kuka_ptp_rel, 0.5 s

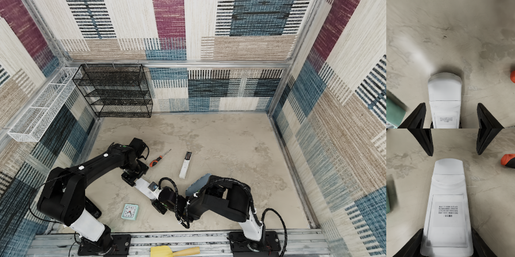R joints 70 115 44 37 12 8, 195 117 15, 47 68 -56, 82 -58 -1, 54. L joints -21 94 61 -54 0 -76, 266 203 57, 2 -1 -100, 82 -57 2, 64. Camera -114 -61 890, 64 0 -77, -2 -100 -1

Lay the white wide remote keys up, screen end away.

R: GRIP(36.3)
L: PTP_REL {A1 5.38, A2 -12.59, A3 -4.32, A4 3.62, A5 7.96, A6 17.56}
L: GRIP(75.6)
